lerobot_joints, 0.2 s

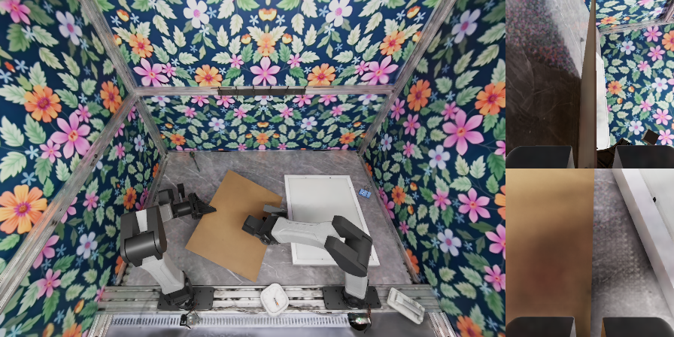R joints 61 111 71 -44 33 78, 224 -18 15, 53 -18 -83, -32 -95 0, 0. L joints 17 103 46 -6 77 -19, 310 225 97, 39 -90 -19, -7 -24 97, 5. Camera -103 47 903, 63 1 -78, 0 -100 -1
{"right_j1.pos": 60.9, "right_j2.pos": 110.5, "right_j3.pos": 71.0, "right_j4.pos": -43.5, "right_j5.pos": 33.0, "right_j6.pos": 77.8, "right_grip.pos": 0, "left_j1.pos": 17.3, "left_j2.pos": 102.9, "left_j3.pos": 46.4, "left_j4.pos": -6.2, "left_j5.pos": 77.3, "left_j6.pos": -18.9, "left_grip.pos": 7}

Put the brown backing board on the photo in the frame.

{"right_j1.pos": 60.1, "right_j2.pos": 111.3, "right_j3.pos": 71.1, "right_j4.pos": -43.2, "right_j5.pos": 33.1, "right_j6.pos": 78.5, "right_grip.pos": 0, "left_j1.pos": 18.5, "left_j2.pos": 102.3, "left_j3.pos": 46.5, "left_j4.pos": -4.0, "left_j5.pos": 75.5, "left_j6.pos": -18.4, "left_grip.pos": 0}
